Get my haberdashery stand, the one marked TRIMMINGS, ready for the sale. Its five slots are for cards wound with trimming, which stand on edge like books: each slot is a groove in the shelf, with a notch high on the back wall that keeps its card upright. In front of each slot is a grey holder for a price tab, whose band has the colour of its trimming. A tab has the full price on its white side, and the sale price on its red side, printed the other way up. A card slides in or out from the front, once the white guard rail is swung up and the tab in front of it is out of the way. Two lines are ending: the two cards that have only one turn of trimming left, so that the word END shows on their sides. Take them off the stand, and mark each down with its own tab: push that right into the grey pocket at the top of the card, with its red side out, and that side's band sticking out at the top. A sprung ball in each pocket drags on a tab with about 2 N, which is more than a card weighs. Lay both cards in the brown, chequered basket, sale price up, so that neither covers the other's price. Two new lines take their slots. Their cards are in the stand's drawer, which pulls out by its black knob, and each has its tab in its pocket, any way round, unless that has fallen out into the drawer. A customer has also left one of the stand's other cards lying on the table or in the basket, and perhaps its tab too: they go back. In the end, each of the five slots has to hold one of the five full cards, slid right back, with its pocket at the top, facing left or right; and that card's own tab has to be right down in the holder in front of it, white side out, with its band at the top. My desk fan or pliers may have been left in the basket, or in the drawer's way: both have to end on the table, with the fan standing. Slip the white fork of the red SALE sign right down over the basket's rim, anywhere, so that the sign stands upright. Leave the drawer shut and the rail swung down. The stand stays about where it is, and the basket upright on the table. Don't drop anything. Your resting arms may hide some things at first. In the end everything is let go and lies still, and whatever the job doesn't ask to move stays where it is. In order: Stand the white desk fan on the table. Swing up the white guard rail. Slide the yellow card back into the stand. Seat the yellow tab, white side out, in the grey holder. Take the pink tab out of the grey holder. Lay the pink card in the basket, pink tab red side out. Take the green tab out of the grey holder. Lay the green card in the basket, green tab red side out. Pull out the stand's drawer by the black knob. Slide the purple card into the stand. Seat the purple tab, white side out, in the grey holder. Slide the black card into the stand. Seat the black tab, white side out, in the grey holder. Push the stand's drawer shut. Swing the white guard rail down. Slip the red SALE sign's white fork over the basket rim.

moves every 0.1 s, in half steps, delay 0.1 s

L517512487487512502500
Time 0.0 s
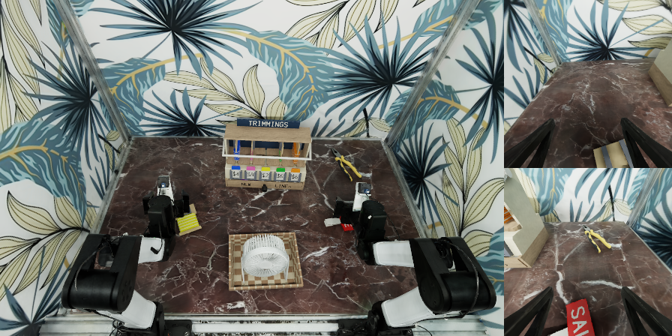C551 R589701377506541591600499494089 L434696380479534592598512518089

L532526476477522503500
L549516461471534504500
L561506451470544506500
L571500443468550506500
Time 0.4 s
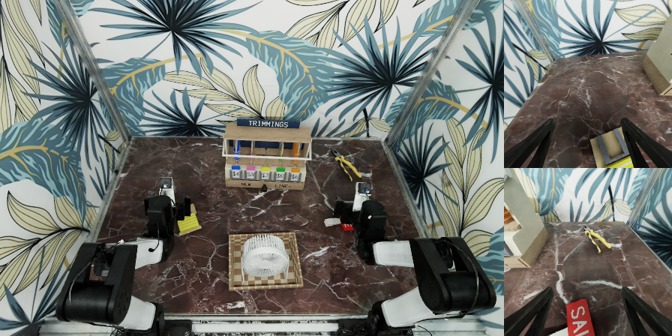C551 R589701377506541591600499494089 L437696377486540590599514509089

L578506438464554507500
L578510438462554506500
L578502440464554507500
L575492442466554505500
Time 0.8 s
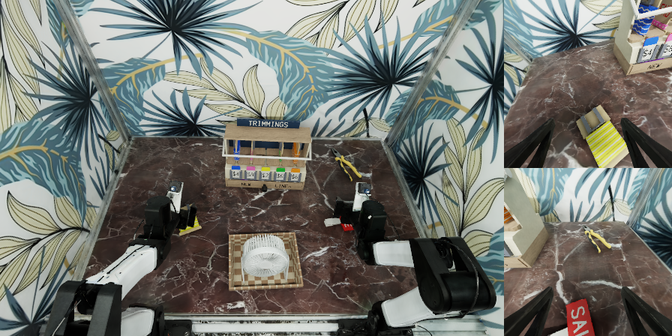C551 R589701377506541591600499494089 L448694368508554584597515481089

L575486442468554506500
L573484442470554506500
L574484440470554506500
L570482439470552506500
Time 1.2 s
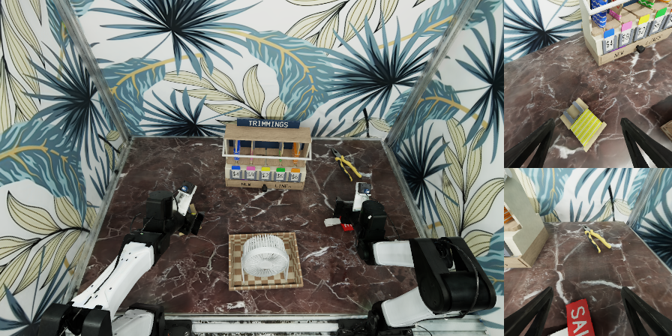C551 R589701377506541591600499494089 L457691362524563574590514459089

L570478439473552505500
L568476438473552505500
L566478436473552505500
L566482436471552504500
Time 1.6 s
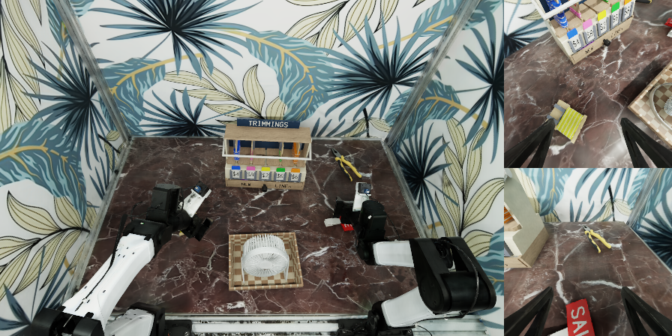C551 R589701377506541591600499494089 L468686354540573556575509435089

L565482434471552504500
L565482434471552504500
L563478433471552504500
L563478433471552502500
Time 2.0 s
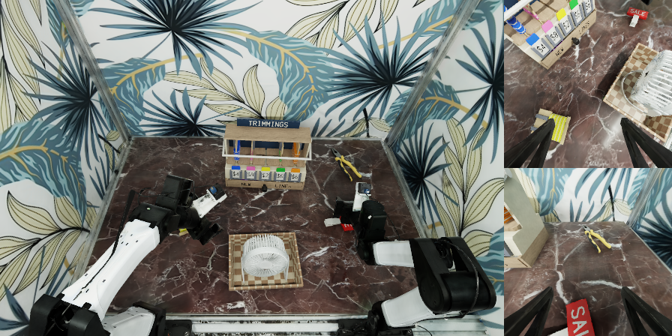C551 R589701377506541591600499494089 L477684348548579538560503420089

L561476433471550502500
L559476431469550502500
L558474428469550504500
L557474432471550502500
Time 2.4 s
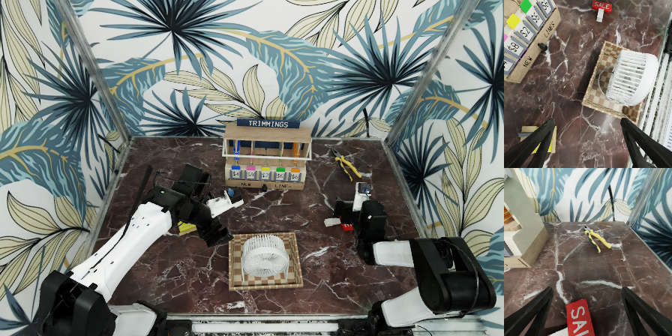C551 R589701377506541591600499494089 L487680341552584516539494408089

L552476437473546503500
L538480446477536501500
L531486457482528500500
L528488465484522499500
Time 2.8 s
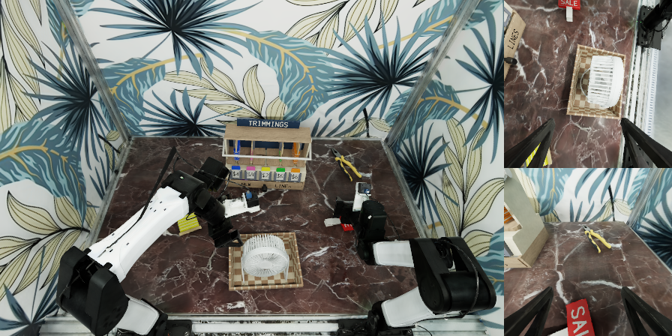C551 R589701377506541591600499494089 L496677335551586496518484403089

L530490472486518497500
L528490475489516496500
L521488480491512496500
L516492483493508496500
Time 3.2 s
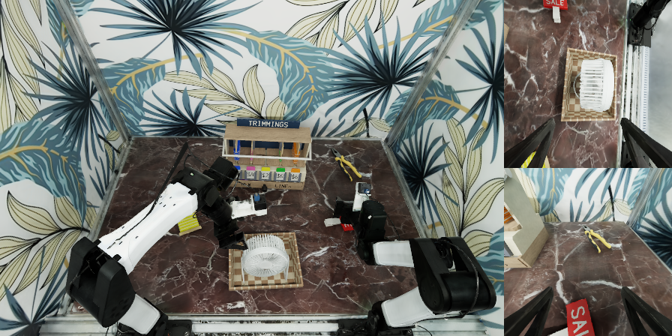C551 R589701377506541591600499494089 L499677334551586491513482402089

L513498484495506497500
L514504482495506497500
L514510482492504498500
L511510484492504498500
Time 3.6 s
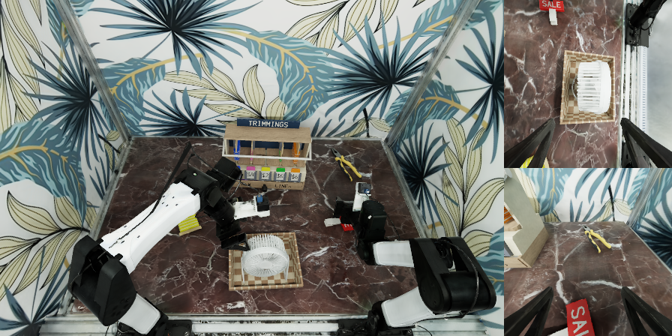C551 R589701377506541591600499494089 L501677333551585490510482402089

L507510485492502498500
L505508487492502498500
L503506486492502498500
L503504486492502498500
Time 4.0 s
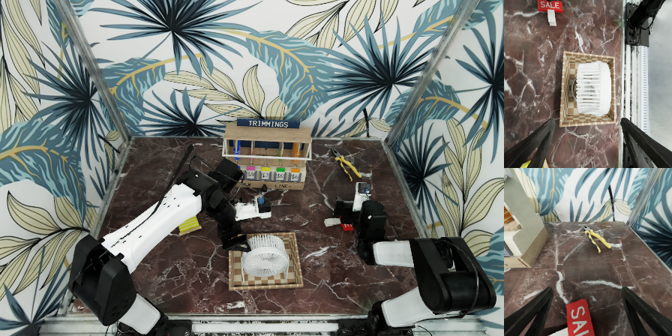C551 R589701377506541591600499494089 L502678333551585490509482402089

L503502486492502500500
L503502486492502500500
L502502488492500500500
L500500492
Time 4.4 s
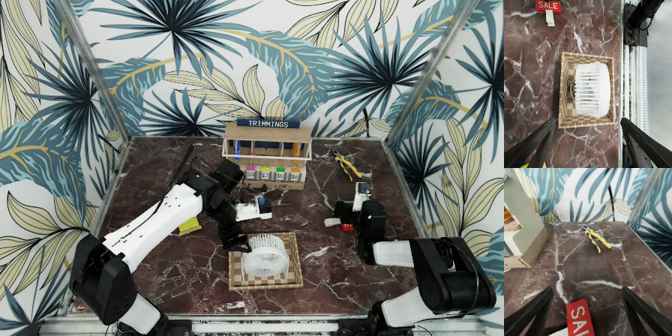C551 R589701377506541591600499494089 L502678332552585488508481402089

L499500496
hold
hold
hold
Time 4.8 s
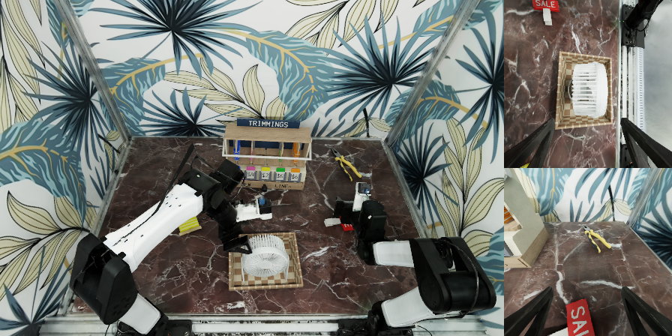C551 R589701377506541591600499494089 L502679331552584486509479403089

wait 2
L503500505502500498500
L507504506505498497500
L515514505
L522522504
L526530501505498497500
L530536502507498497500
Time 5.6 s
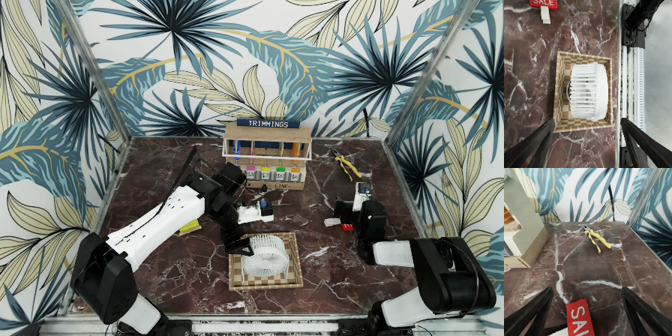C551 R589701377506541591600499494089 L504681331552584486509478403089

L528540502507498497500
L525534505507498497500
L521528508509498498500
L516524510506498499500
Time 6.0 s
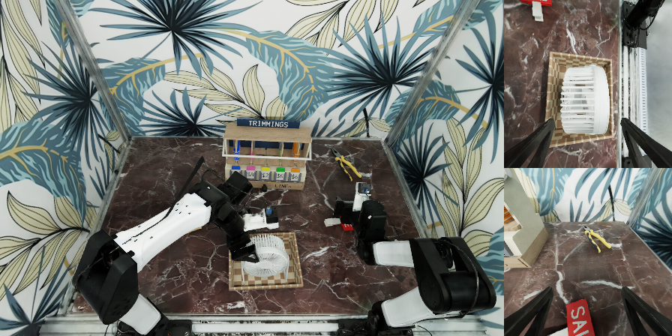C551 R589701377506541591600499494089 L508687328553583485509477403089

L515520507506498499500
L511520506506498501500
L509520504506498501500
L505520503505500503500
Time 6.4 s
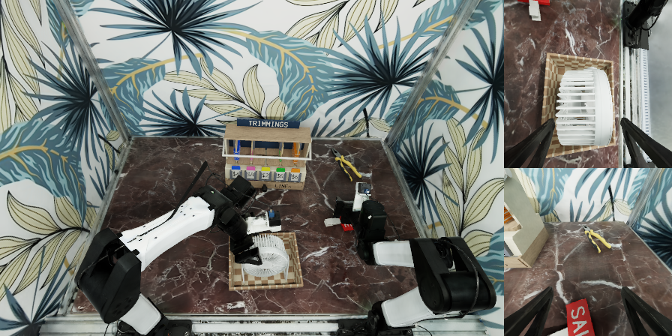C551 R589701377506541591600499494089 L510689327553583484508476403089

L504520503505500505500
L501516504505500503500
L499512506505498503500
L498510510505498503500
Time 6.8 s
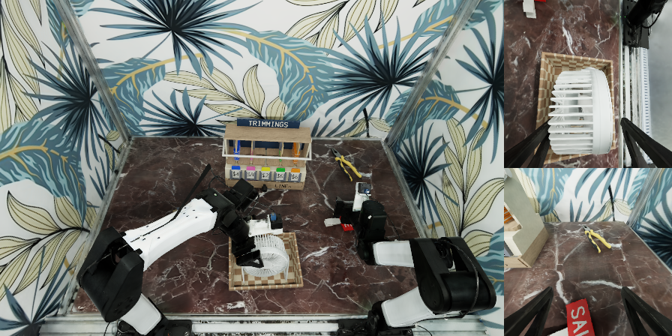C551 R589701377506541591600499494089 L510691327553583483508476403089

L498506510505498503500
L498506510508498502500
L498506510508498502500
L498506508506500501500
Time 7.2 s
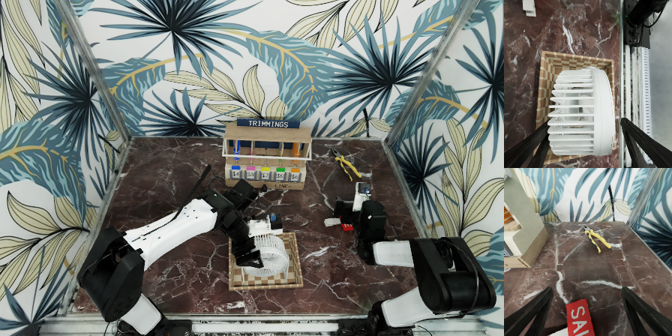C551 R589701377506541591600499494089 L510692327552584484508476403089

L499500506
L501498504
hold
hold
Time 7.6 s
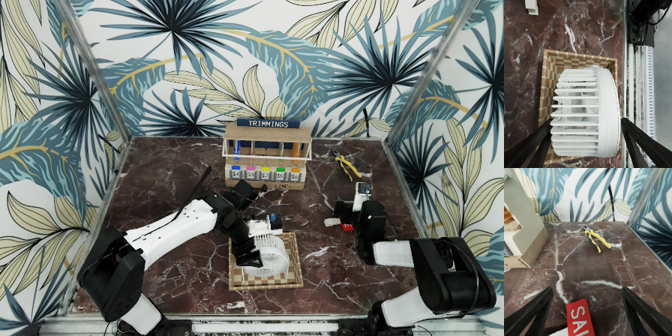C551 R589701377506541591600499494089 L510692328552584486509478403089

hold
hold
L500498500500500500460
L500498500500500500460
L500498500500500500460
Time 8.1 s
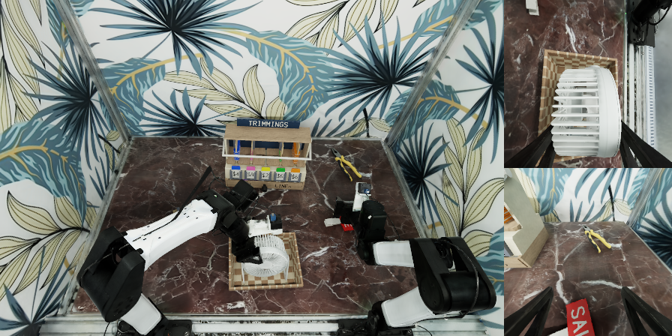C551 R589701377506541591600499494089 L510692328552584486509478403067

L500498500500500500460
L500498498500500500460
L500498498500500500460
hold
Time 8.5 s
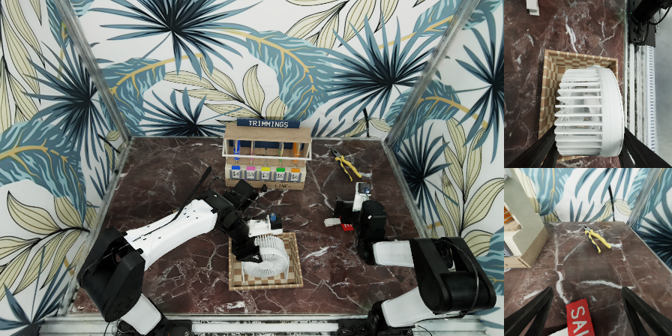C551 R589701377506541591600499494089 L510692328552584486509478403063

hold
L493486493497500504490
L489474485493500505490
L487446485493500507490
L489422485493500505490
L497400493498500500490
L497396493501502496490
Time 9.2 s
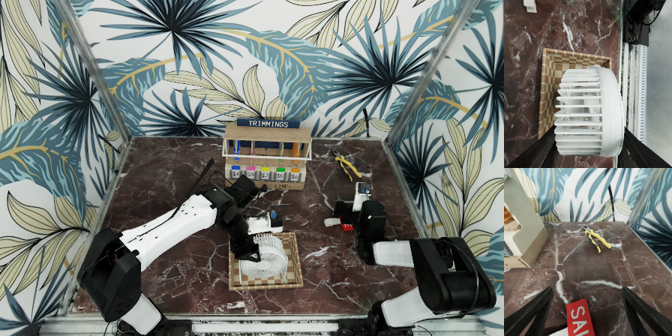C551 R589701377506541591600499494089 L509686327548586483510476403063

L476412509501496496490
L454430525501490494490
L457454522501490494490
L446470532501486494490
